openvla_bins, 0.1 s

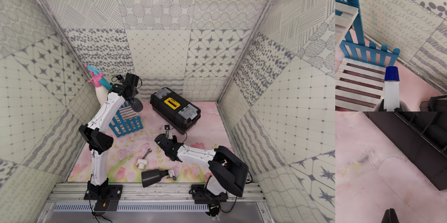R 7 179 774, -3 -21 98, 99 -11 0, 0. L -274 -134 766, -38 -18 91, 82 -53 24, 8. Camera 802, 0 -64 -77

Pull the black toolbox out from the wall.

136 132 129 144 139 141 0 128 128 128 128 128 129 0
